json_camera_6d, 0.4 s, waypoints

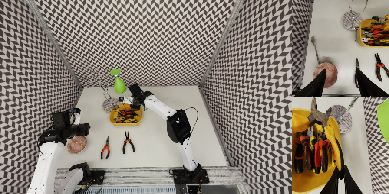R -98 49 912, -39 20 90, 9 -96 25, 14. L -375 183 746, 0 9 100, 100 -2 0, 66. Camera 869, -1 -64 -77
{"right": {"position": [-0.098, 0.049, 0.912], "rotation": [-0.914, -0.185, -0.360, 0.094, -0.963, 0.254], "gripper": 0.014}, "left": {"position": [-0.375, 0.183, 0.746], "rotation": [-0.021, -0.996, 0.089, 1.000, -0.020, 0.003], "gripper": 0.066}}

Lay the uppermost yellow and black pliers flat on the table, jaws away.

{"right": {"position": [-0.106, 0.031, 0.873], "rotation": [-0.620, -0.674, -0.402, 0.566, -0.739, 0.365], "gripper": 0.000}, "left": {"position": [-0.375, 0.183, 0.746], "rotation": [-0.022, -0.996, 0.090, 1.000, -0.021, 0.004], "gripper": 0.067}}
